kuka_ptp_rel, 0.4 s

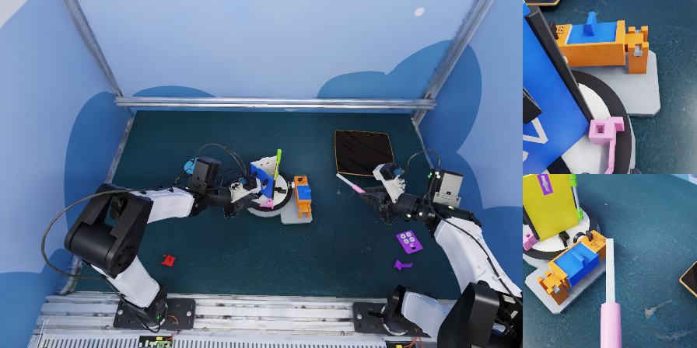R joints -14 64 36 -24 -52 -43, 286 -246 166, 58 65 -49, 74 -68 -3, 11. L joints -22 96 41 9 44 44, 303 59 88, 20 -83 -52, -98 -17 -11, 19. Camera -123 27 847, 57 2 -82, 2 -100 0

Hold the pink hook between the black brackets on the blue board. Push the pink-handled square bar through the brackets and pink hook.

R: GRIP(0.0)
L: PTP_REL {A1 -0.04, A2 -0.10, A3 0.06, A4 0.01, A5 -0.21, A6 0.12}
L: GRIP(18.7)
